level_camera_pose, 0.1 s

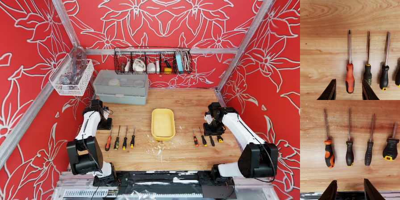R 373 777 374, 1 100 2, 100 -1 2, 39. L -289 777 421, 0 99 17, 100 0 -1, 40. Camera 892, 0 76 65, 100 0 0
R593694343501600502600499502039 L428694355500599517600500499040

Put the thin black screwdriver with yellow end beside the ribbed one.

done
